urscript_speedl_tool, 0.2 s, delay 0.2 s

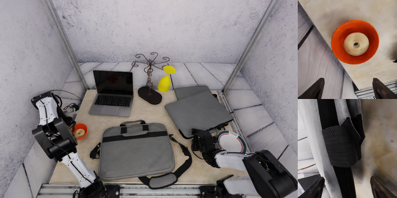R 285 831 433, -8 59 80, 7 81 -59, 72. L -464 737 432, -1 100 -1, 90 1 -43, 75. Camera 876, 1 75 66, 100 -1 0

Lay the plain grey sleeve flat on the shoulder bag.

speedl(in_tool([0.002, -0.006, 0.030, 0.05, -0.01, 0.00]), a=5) # right
rq_move(53) # right
speedl(in_tool([0.002, 0.001, 0.000, 0.00, 0.00, 0.00]), a=5) # left
rq_move(42) # left
